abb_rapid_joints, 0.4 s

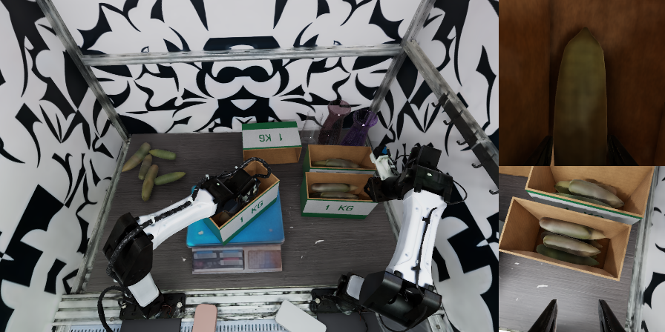R joints -28 73 84 -77 -18 -34, 267 -385 271, 48 8 -87, 17 -99 0, 36. L joints -47 101 80 -49 -11 3, 288 34 127, 34 -11 -94, -71 -68 -18, 49. Camera -117 -9 959, 57 -1 -82, -3 -100 -1
T_ROB_R: MoveAbsJ [-28.1,73.2,83.7,-76.9,-18.1,-33.8], vmax, fine, tool0;
T_ROB_R: g_MoveTo 35.6;
T_ROB_L: MoveAbsJ [-47.3,100.5,79.5,-49.0,-10.6,3.1], vmax, fine, tool0;
T_ROB_L: g_MoveTo 48.6;

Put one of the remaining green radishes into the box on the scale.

T_ROB_R: g_MoveTo 36.1;
T_ROB_L: MoveAbsJ [-47.4,99.3,94.0,-69.3,-10.8,3.2], vmax, fine, tool0;
T_ROB_L: g_MoveTo 48.4;
